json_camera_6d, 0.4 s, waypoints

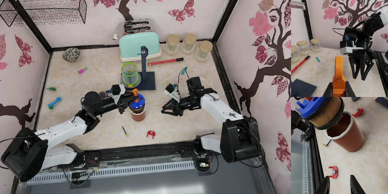R 96 61 847, -85 29 44, 27 -48 84, 32. L -47 -6 763, 93 -33 18, 38 82 -43, 14. Camera 915, -1 -45 -89
{"right": {"position": [0.096, 0.061, 0.847], "rotation": [-0.449, -0.831, -0.329, 0.272, -0.478, 0.835], "gripper": 0.032}, "left": {"position": [-0.047, -0.006, 0.763], "rotation": [0.008, -0.465, -0.885, 0.376, 0.822, -0.429], "gripper": 0.014}}

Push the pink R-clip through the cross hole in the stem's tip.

{"right": {"position": [0.096, 0.061, 0.848], "rotation": [-0.445, -0.835, -0.323, 0.273, -0.470, 0.839], "gripper": 0.032}, "left": {"position": [-0.048, -0.001, 0.774], "rotation": [-0.004, -0.445, -0.895, 0.380, 0.828, -0.413], "gripper": 0.000}}
